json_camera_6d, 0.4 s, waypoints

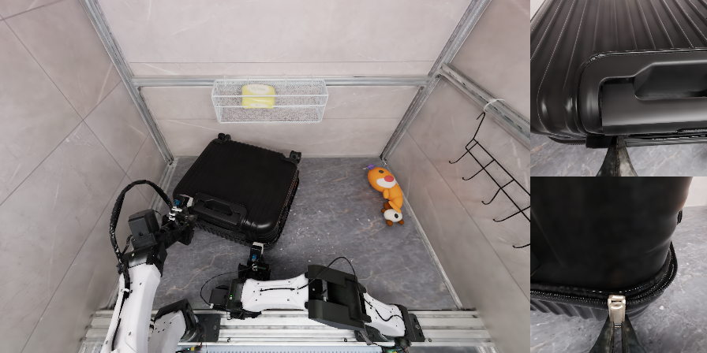R -20 266 718, 18 -52 84, 98 15 -12, 8. L -241 140 694, 32 -26 91, 92 31 -24, 0. Camera 802, 0 -64 -77
{"right": {"position": [-0.020, 0.266, 0.718], "rotation": [0.065, -0.842, -0.536, 0.981, 0.151, -0.119], "gripper": 0.008}, "left": {"position": [-0.241, 0.140, 0.694], "rotation": [0.224, -0.915, -0.335, 0.920, 0.311, -0.237], "gripper": 0.000}}

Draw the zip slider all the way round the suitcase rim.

{"right": {"position": [0.004, 0.247, 0.724], "rotation": [0.031, -0.812, -0.582, 0.974, 0.154, -0.163], "gripper": 0.000}, "left": {"position": [-0.230, 0.151, 0.699], "rotation": [0.208, -0.923, -0.325, 0.910, 0.304, -0.281], "gripper": 0.000}}
